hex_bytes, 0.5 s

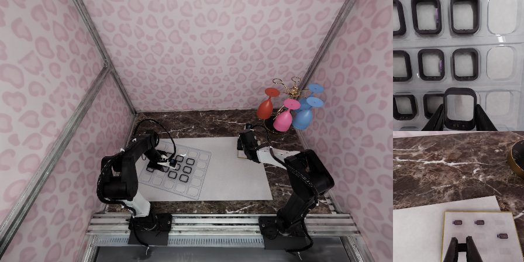R 244 814 536, 13 66 74, 99 -3 -14, 12. L -222 827 386, 24 97 -8, -33 0 -94, 37. Camera 887, -4 79 61, 100 5 0

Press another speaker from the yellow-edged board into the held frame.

7628806CB8145BE817FFFAB97318E67EA7F67BDFFF
